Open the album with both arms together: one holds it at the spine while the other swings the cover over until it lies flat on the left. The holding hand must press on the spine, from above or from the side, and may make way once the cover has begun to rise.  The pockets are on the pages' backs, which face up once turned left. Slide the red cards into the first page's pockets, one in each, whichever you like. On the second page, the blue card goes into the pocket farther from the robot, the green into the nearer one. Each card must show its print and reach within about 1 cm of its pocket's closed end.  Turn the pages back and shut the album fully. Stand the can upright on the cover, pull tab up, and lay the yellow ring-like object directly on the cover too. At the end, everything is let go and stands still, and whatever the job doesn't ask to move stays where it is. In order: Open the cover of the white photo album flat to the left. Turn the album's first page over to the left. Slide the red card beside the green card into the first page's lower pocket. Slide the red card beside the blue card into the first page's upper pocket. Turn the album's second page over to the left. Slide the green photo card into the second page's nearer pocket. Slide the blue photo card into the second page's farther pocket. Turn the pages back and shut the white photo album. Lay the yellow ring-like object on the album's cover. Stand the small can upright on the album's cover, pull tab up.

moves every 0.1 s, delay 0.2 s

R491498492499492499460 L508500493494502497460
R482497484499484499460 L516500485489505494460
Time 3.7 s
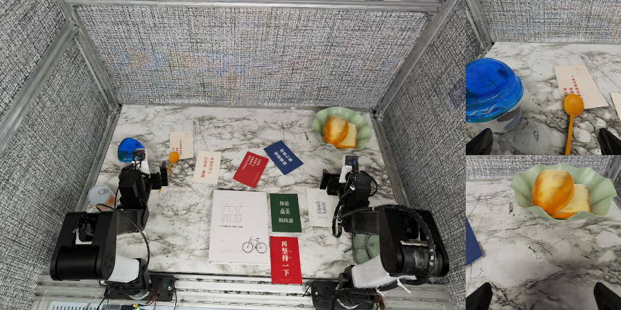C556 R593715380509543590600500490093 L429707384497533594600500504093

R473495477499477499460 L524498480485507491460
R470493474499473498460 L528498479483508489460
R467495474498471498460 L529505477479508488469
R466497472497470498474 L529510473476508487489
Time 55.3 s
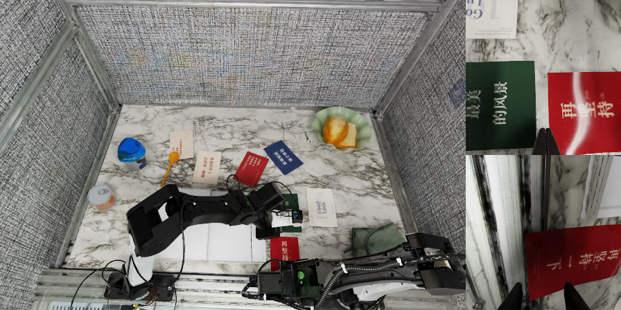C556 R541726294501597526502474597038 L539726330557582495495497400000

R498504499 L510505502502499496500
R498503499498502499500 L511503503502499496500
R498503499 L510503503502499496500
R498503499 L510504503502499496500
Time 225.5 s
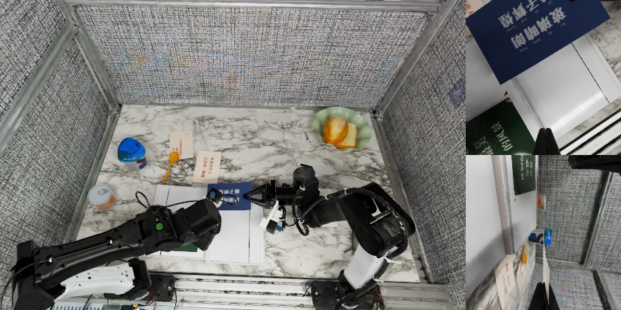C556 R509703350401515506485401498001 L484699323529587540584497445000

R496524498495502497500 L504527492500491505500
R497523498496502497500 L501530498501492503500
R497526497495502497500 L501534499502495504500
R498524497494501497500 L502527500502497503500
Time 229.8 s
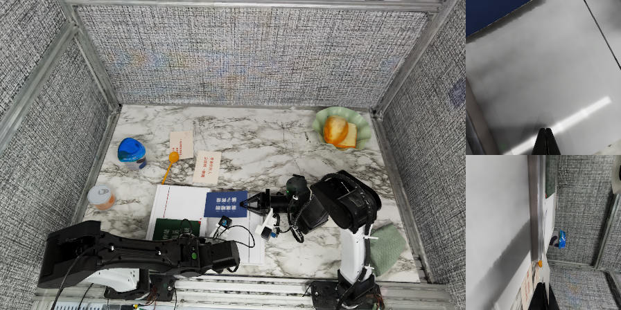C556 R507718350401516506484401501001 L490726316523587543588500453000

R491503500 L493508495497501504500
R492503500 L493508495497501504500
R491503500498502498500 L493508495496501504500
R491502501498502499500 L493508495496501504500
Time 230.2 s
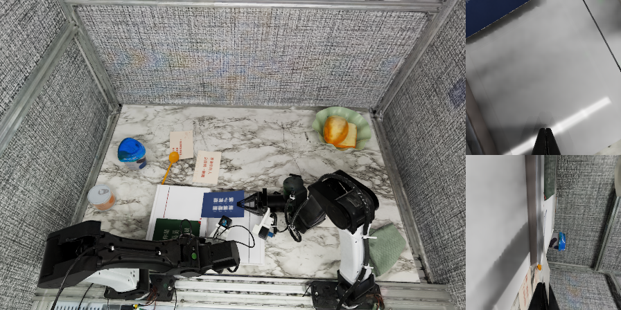C556 R504717350401516505484401501001 L490726316523587544588500453000

R490502501 L493508495497501504500
R490502502 L493508495497501504500
R492502501 L493508495497501504500
R495502501 L493508495497501504500
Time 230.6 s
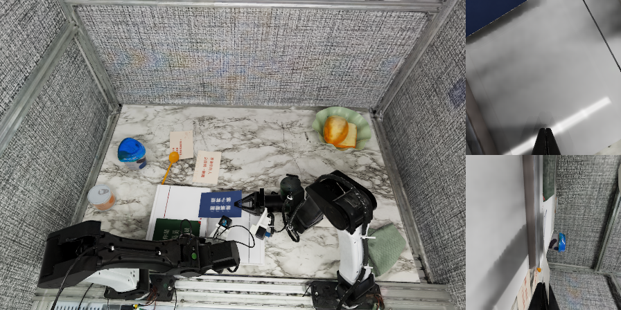C556 R502717350401516505484401501001 L490726316523587544588500453000

R497502501 L493508495497501504500
R498502501 L493508495497501503500
R498502501 L493508495496501504500
R498502501 L493508495496501504500
R498502501 L493508495497501504500
R499503501 L493508495497501504500
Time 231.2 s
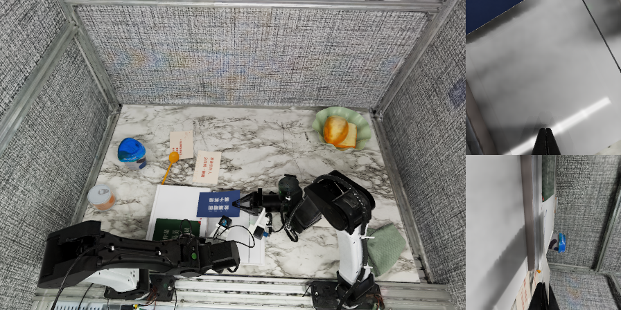C556 R501717350401516505484401501001 L490726316524587544588500453000

R500503501 L493508495497501504500
R501502501 L493508495497501504500
R501502501 L493508495496501504500
L493508495496501504500
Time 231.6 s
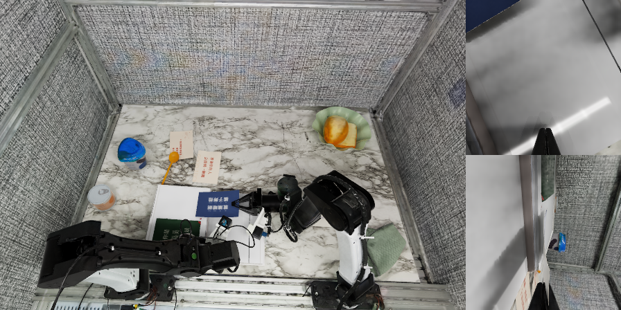C556 R500717350402516506484401502001 L490726316524587544588500453000

L493508495497501504500
L493508495497501504500
R510501500 L493508495497501504500
R520500499 L493508495497501504500
R524496497 L493508495497501504500
R527492496 L493508495496501504500
R518494495 L493508495496501504500
R510496494501497500500 L493508495497501504500
R505502494502496500500 L493508494497501504500
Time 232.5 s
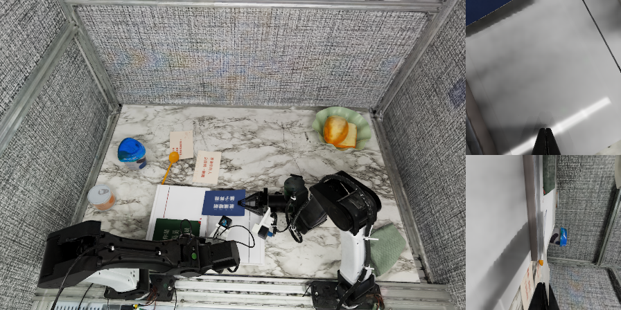C556 R506717351402517509483402504001 L490726316524587544588500453000

R504506493502496500500 L493508495497501504500
R504506493501496501500 L493508495497501504500
R504506494501497501500 L493508495496501504500
R504505493500497500500 L493508495496501504500
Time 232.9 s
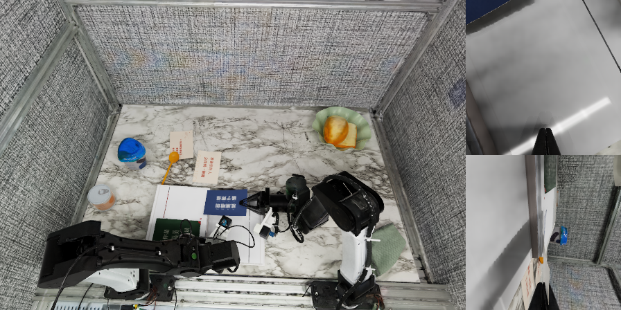C556 R507717351402518509483402503001 L490726316524587544588500453000

R504504493500497500500 L493508495496501504500
R504504493500497499500 L493508495497501504500
R504504493500497499500 L493508494497501504500
R500503494500497499500 L493508495497501504500
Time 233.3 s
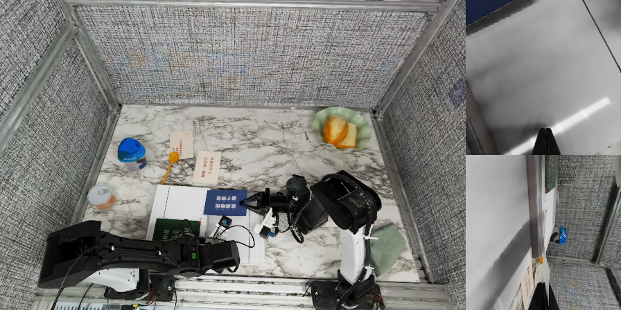C556 R507717351402517509483401502001 L490726316524587544588500453000

R496503494 L493508495497501504500
R492502495 L493508495496501504500
R490502496 L493508495496501504500
R487501496 L493508495497501504500
R485501497 L493508494497501504500
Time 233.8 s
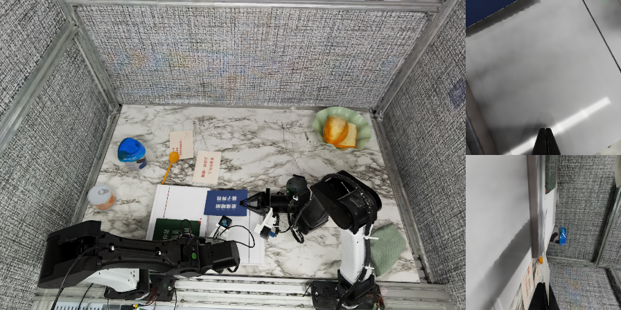C556 R506717351402517509483401502001 L490726316524587544588500453000

R486501498 L493508495497501504500
R487500499 L493508495497501504500
R487500500 L493508495496501504500
R489500501 L493508495496501504500
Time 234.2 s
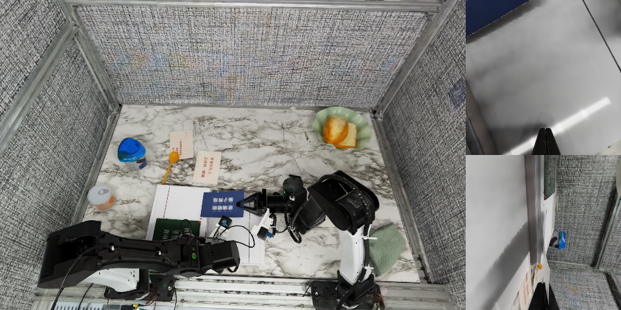C556 R504717350402517506483401501001 L490726316524587544588500453000

R492501501 L493508495497501504500
R494501502 L493508494497501504500
R494501502 L493508495497501504500
R495501502 L493508495496501504500
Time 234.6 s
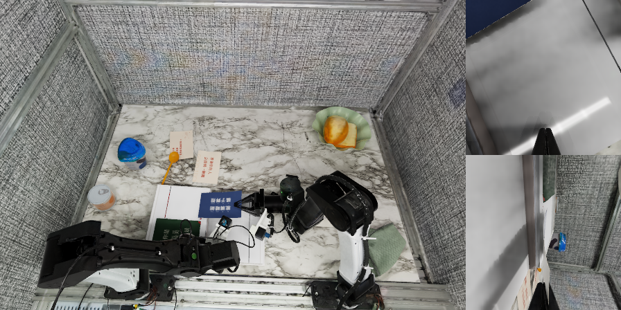C556 R502717349402517506483401501001 L490726316524587544588500453000

R495501502 L493508495496501504500
R496501502 L493508495497501504500
R497501502 L493508495497501504500
R499501501 L493508495497501504500
L493508495497501504500
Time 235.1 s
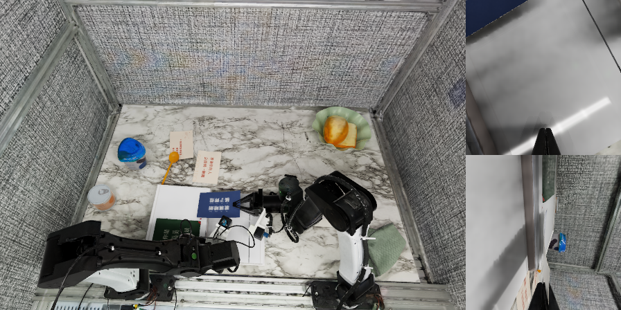C556 R501717350402517506483401501001 L490726316524587544588500453000

L493508495496501504500
L493508495496501504500
L493508495497501504500
L493508495497501504500
R501508500499502493514 L493508495497501504500
R502516499499503486513 L493508495497501504500
R502515499500503481509 L493508495496501504500
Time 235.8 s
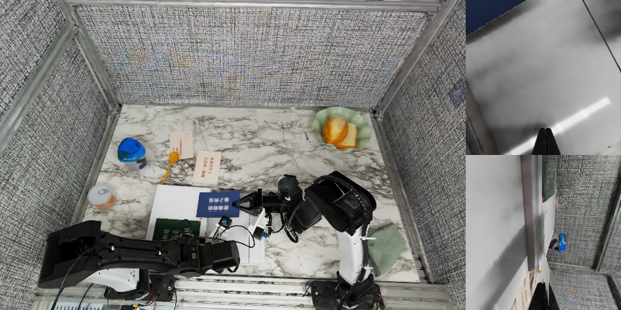C556 R501719350402519507481402503003 L490726316524587544588500453000

R501504499503501480500 L493508495496501504500
R498501499503499486500 L493508495497501504500
R495496499504498493500 L493508494497501504500
R489495499503497499500 L493508495497501504500
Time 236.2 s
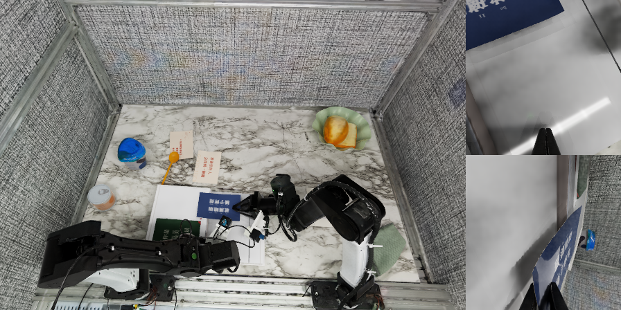C556 R501725350408539510462408509012 L490726316524587544588500453000

R484492498503497501500 L493508495496501504500
R478491498503497502500 L493508495496501504500
R477491498502497503500 L493508495496501504500
R479492499501498503500 L493508494497501504500
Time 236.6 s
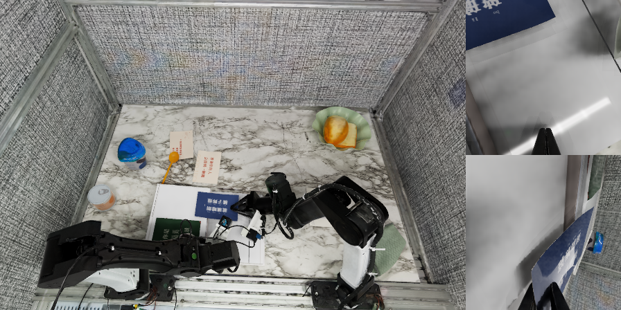C556 R498726350411544511456410507013 L490726316524587544588500453000

R482492498500498503500 L493508494497501504500
R484492498500498503500 L493508495497501504500
R485493498500498503500 L493508495496501504500
R486493498500498503500 L493508495496501504500
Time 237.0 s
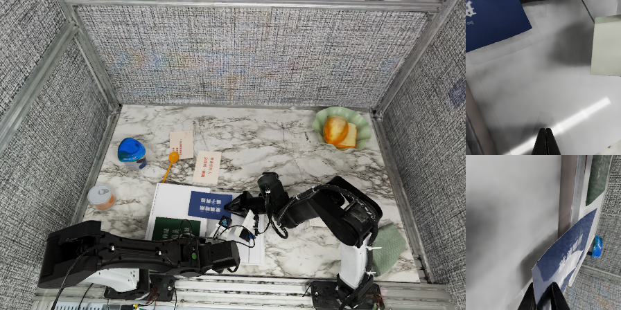C556 R494726350411544511456410506013 L490726316524587544588500453000

R486494498500498503500 L493508495496501504500
R487494498500498503500 L493508494497501504500
R489494498500498503500 L493508494496501504500
R492495498500498502500 L493508495496501504500
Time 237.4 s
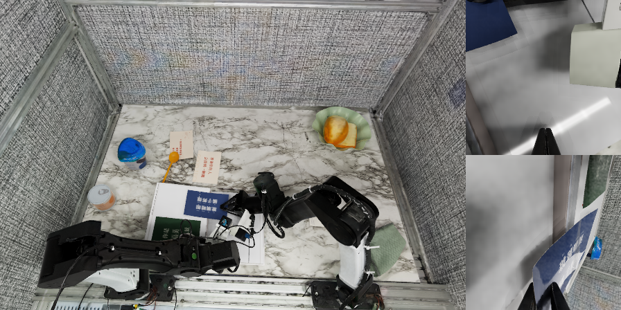C556 R490725350411544511456410506013 L490726316523587544588500453000

R494495497500498502500 L493508495497501504500
R495495497500498502500 L493508494496501504500
R496495497500498503500 L493508494496501504500
R496495497500497503500 L493508495496501504500
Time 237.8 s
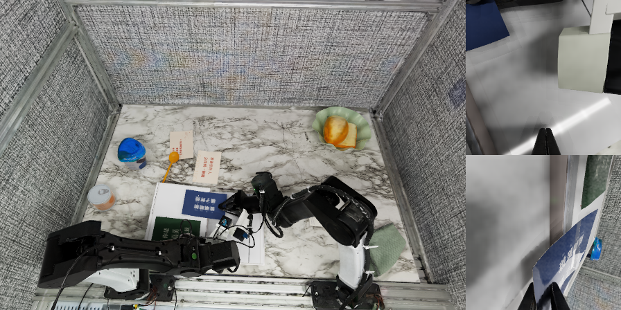C556 R490725351411544511456410506013 L490726316523587544588500453000

R496495497500497503500 L493508495496501504500
R496495498501498502500 L493508494497501504500
R497496498 L493508494496501504500
R498496498 L493508495496501504500
R498497498 L493508495497501504500
R499498498 L493508494496501504500
R499498498 L493508494496501504500
R499498499 L492508495496501504500
R499498499 L493508495496501504500
R499498499 L493508494496501504500
R499498499 L493508494496501504500
L493508494496501504500
L493508494496501504500
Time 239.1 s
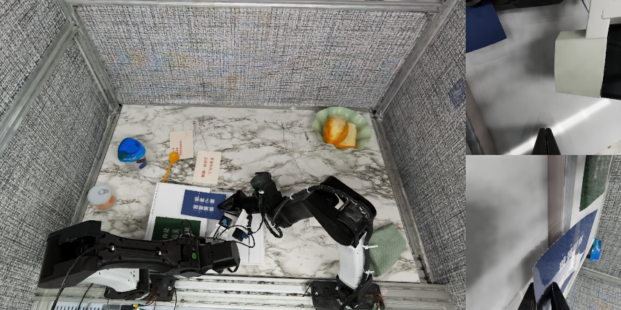C556 R489725350411544510457410506013 L490726316523587544588500453000

L493508494497501504500
L493508495496501504500
R503495500500499501507 L493508495496501504540
R506492500500499501507 L493508495496501504540
R512489501500500501505 L491508494497501505540
R500500500500500500500 L500500500500500500523
R500500500 L500500500500500500515
R500499504 L498501500500500501505
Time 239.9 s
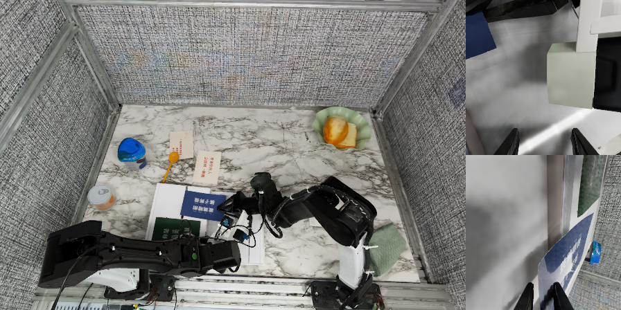C556 R489725348410544508456410507018 L493726316527586543588496453051

R500499504 L497501499
R500499504 L497501499
R504496506 L497504499
R506492506 L497507499
R512489507 L497507499
R518487507 L496507499
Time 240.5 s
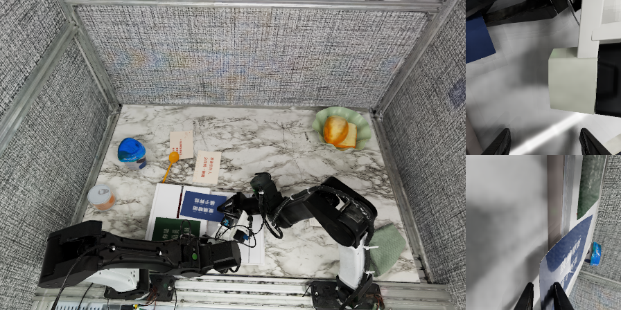C556 R489725348410544507456410507018 L493726316527586544588496453061

R527482507 L497501498
R533477509 L498495497497500502500
R539477510503506501500 L498486496497507503500
R543479509504511500500 L500477496497513504500
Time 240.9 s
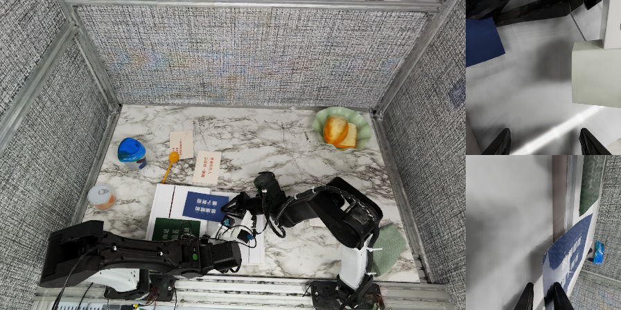C556 R494725348411546506455411509018 L493726317528585545588496453061

R536483506504510500500 L502475497498515503500
R536484509506513500500 L508469502499517501500
R539485514507516499500 L509469504499520501500
R536486514507516499500 L509472505499518500500
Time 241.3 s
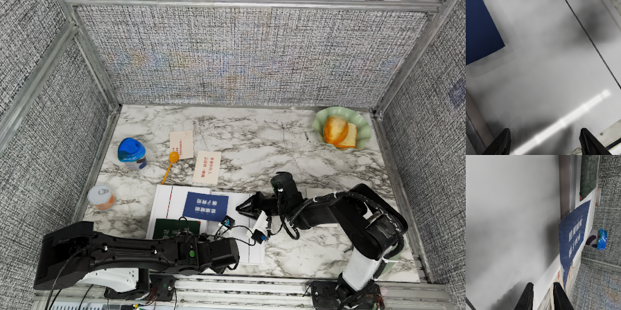C556 R506723347413549512453413515018 L491723315526588539583500445061

R526488516507512501500 L511473509499521500500
R516492515506508502500 L512475513499524500500
R511498513505505502500 L514477521499527500500
R506499513506504503500 L517481524499530501500
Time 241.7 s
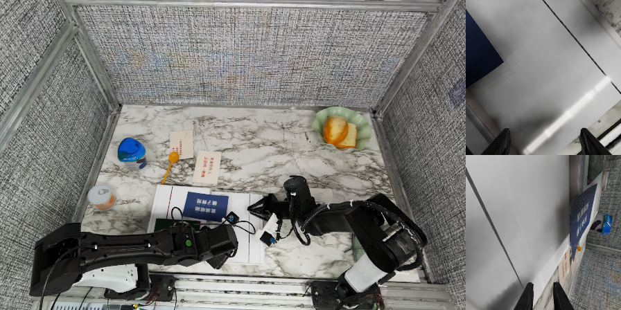C556 R515723347417551521452414519018 L491719318528590533574502432061

R504501512507503503500 L518485526499532501500
R503501512507503503500 L519485527500533501500
R502499513508503503500 L519484528500533499500
R503502512507503503500 L519483528500533499500
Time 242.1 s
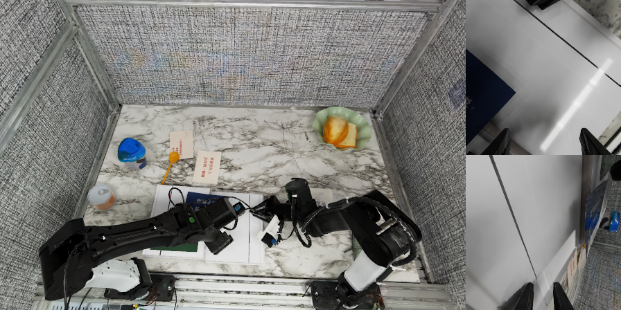C556 R517726347417552522452415520018 L492717326528593522557502418061

R505506510505503502500 L518483529500533499500
R506510508503504500500 L517484528500533499500
R508510506501504499500 L516485528500533499500
R510510505500505498500 L514485528500532499500
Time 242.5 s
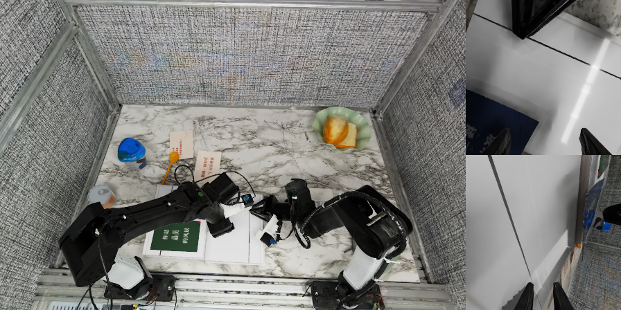C556 R515726349415547524455412514018 L495716336529595511533501406061

R511509503499505497500 L512490524500529499500
R511510503498505496500 L511494521500526499500
R512511503498505496500 L508501511500519498500
R512511503498505496500 L507506506500513497500
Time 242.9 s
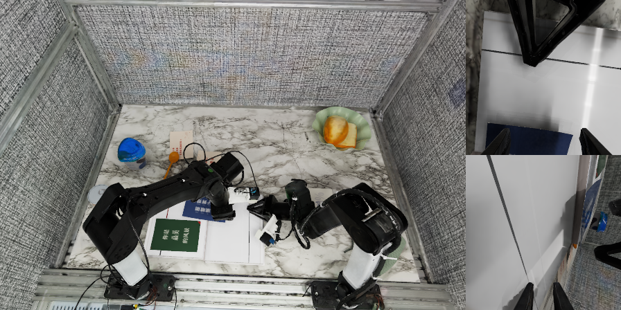C556 R514726349414545524457410512018 L498717345527596501504499400061

R511510503498505497500 L506509503501507496500
R509509502498504497500 L506512503501504496500
R507509501498503497500 L505516504501503496500
R505508500497503497500 L507516505502502496500
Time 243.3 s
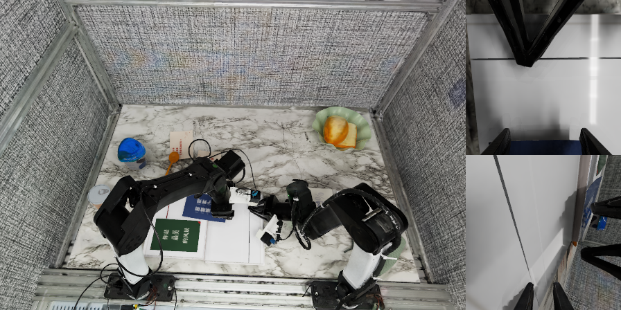C556 R515726350414544526458410512018 L498721346525597497495498400061

R505508500497503497500 L507509506502501496500
R505508500497502497500 L507502506502501496500
R504508500497502497500 L507496506502501496500
R504508500498502497500 L506495506502501496500
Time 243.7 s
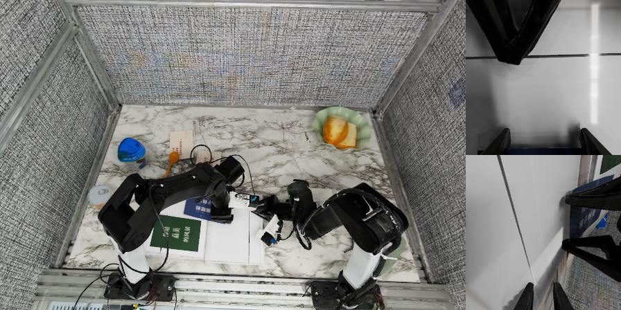C556 R516726350414544526458410512018 L498727345524597496494498400061

R504508500497502497500 L501495505501501498500
R504508500497502497500 L497495504501500500500
R504508500497502497500 L490494504501500504500
R504508500498502497500 L484494503501500507500
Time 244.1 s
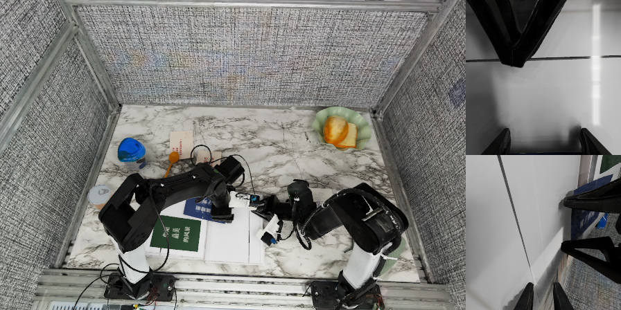C556 R516726350414544526458410512018 L498727346525597497493499400061

R504508500498502497500 L479493503501500507500
R504508500498502497500 L476491504501500505500
R504508500497502497500 L473491504501499504500
R504508500497502497500 L472490502501499503500
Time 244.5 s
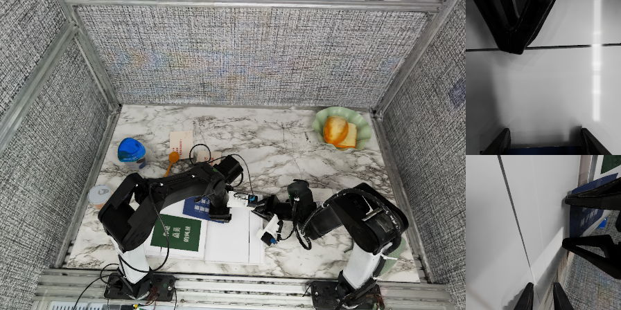C556 R516726350414544526458410512018 L495727347522598497493499400061

R504508500498502497500 L475491499
R504508500498502497500 L477492498
R504508500497502497500 L480493498
R504508500497502497500 L482494498
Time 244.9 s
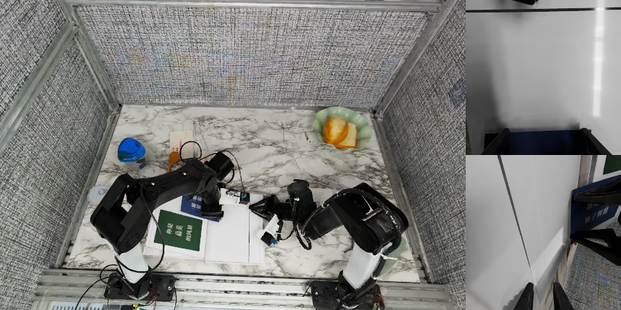C556 R516726350414544526458410512018 L488725348521598499495500400061

R504508500497502497500 L484494497
R504508500498502497500 L484494497500501503500
R504508500498502497500 L484494497500501503500
R504508500497502497500 L483494497499501503500
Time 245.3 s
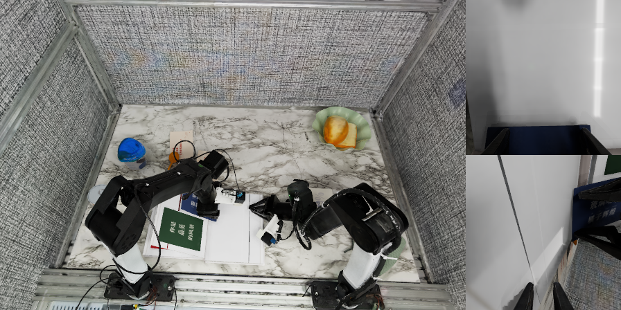C556 R516726350414544526458410512018 L486725349522598499494500400061

R504508500497502497500 L482494497499501504500
R504508500498502497500 L481494496499501504500
R504508500498502497500 L479494496500501505500
R504508500497502497500 L477495496500501505500
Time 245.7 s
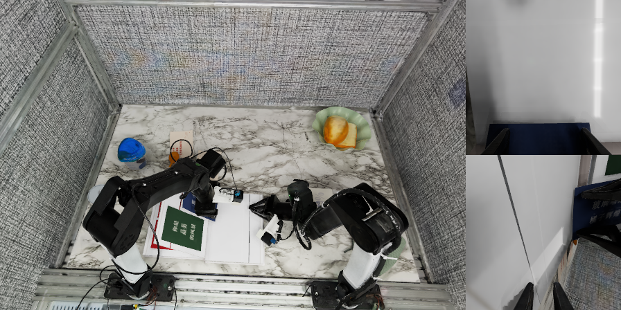C556 R516726350414544526458410512018 L485724349523597498494500400061

R504508500497502497500 L475496495500500505500
R504508500498502497500 L474498495499500506500
R504508500498502497500 L473499495499500507500
R504508500497502497500 L471501495499501508500
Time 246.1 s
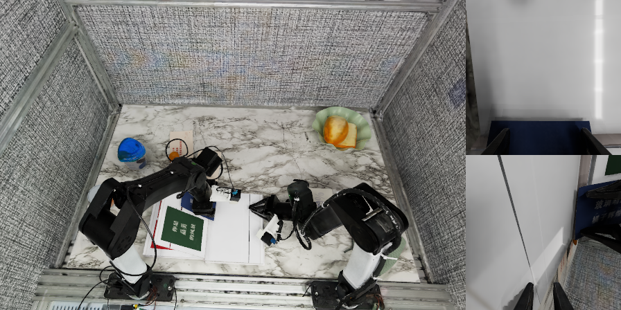C556 R516726350414544526458410512018 L483722349526596499494501400061

R504508500497502497500 L470502495499501509500
R504508500498502497500 L469504494499501509500
R504508500498502497500 L473503494498501509500
R504508500497502497500 L478500494498501508500
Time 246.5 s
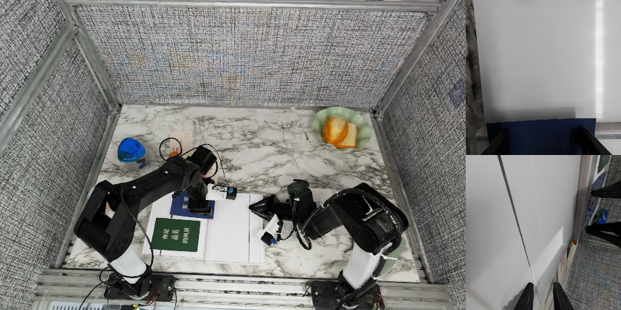C556 R516726350414544526458410512018 L480721350526596499494501400061

R504508500497502497500 L483494494498501508500
R504508500497502497500 L485490494499501507500
R504508500498502497500 L488486495499500506500
R504508500498502497500 L491484497500500504500
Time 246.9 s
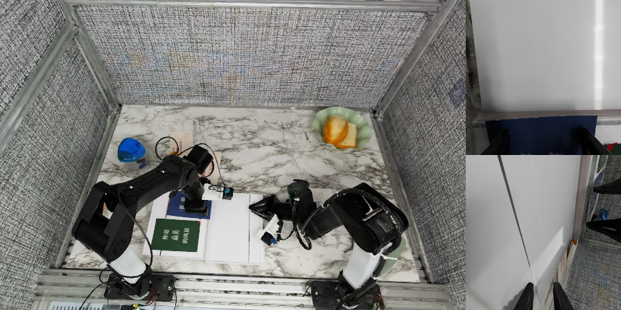C556 R516726350414544526458410512018 L477721350524597499493500400061

R504508500498502497500 L495481499
R504508500497502497500 L498479502
R504508500497502497500 L500477503
R504508500498502497500 L502476505503500499500
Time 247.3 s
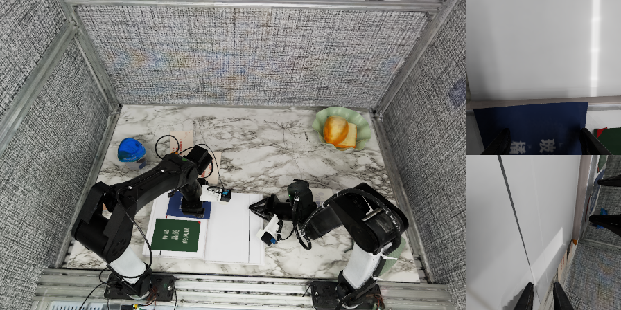C556 R516726350414544526458410512018 L474720348518598496493497400061

R504508499497502497500 L503479505503500499500
R504508500497502497500 L502482505503500498500
R504508500497502497500 L502485504503500498500
R504508500498502497500 L502486504504500498500
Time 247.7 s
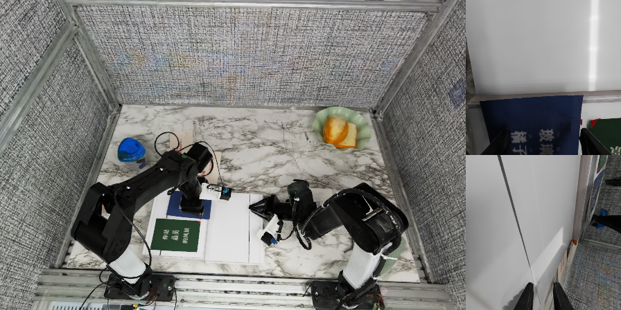C556 R516726350414544526458410512018 L474717348517598495493497400061

R504508500498502497500 L503486504504500498500
R504508500497502497500 L503486505504500498500
R504508500498502497500 L502487505503500498500
R504508500498502497500 L502491504
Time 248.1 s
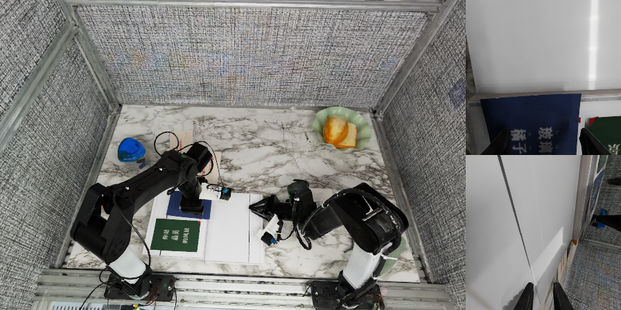C556 R516726350414544526458410512018 L474716348518598496493497400061

R504508500497502497500 L501497501
R504508500497502497500
R504508500498502497500
R504508500498502497500
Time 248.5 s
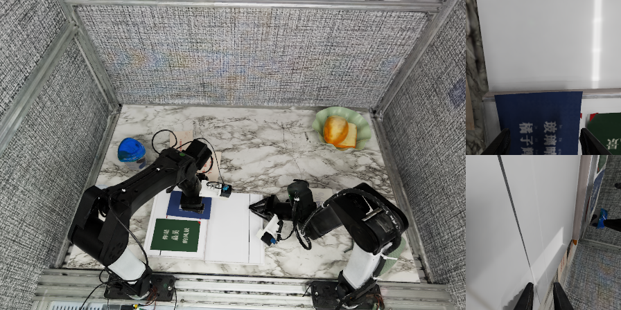C556 R516726350414544526458410512018 L475714349519598498493499400061

R504508500497502497500
R504508500497502497500
R504508500498502497500 L515499502500500503500
R504508500498502497500 L529497504500499506500
R504508500497502497500 L539497507500498509500
R504508500497502497500 L530510506498496509500
R504508500498502497500 L516521504497494509500
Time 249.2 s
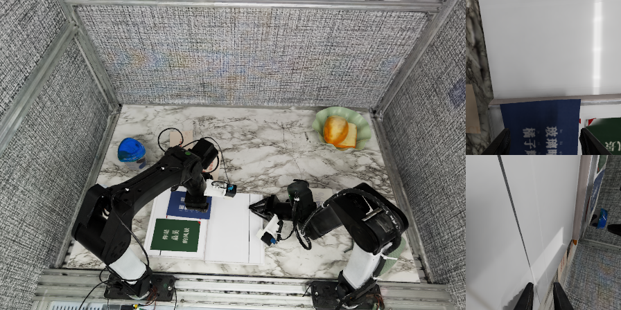C556 R516726350414544526458410512018 L481711349517598499490501400061

R504508500498502497500 L502529501497494507500
R504508500497502497500 L498529502499495505500
R504508500497502497500 L496530502500496503500
R504508500497502497500 L496533501499497503500
